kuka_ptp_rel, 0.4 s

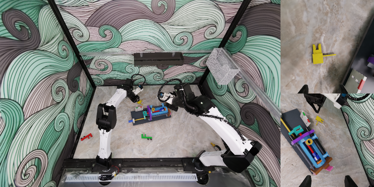R joints 35 80 91 -56 2 -40, 310 -94 322, 60 38 -70, 79 -37 48, 45. L joints -17 126 109 -49 16 30, 483 106 112, 30 -40 -87, -77 -63 2, 42. Camera -114 61 905, 64 1 -77, -1 -100 -2

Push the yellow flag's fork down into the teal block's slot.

R: GRIP(45.4)
L: PTP_REL {A1 -0.41, A2 1.98, A3 -0.20, A4 3.13, A5 -1.01, A6 -1.35}
L: GRIP(42.2)
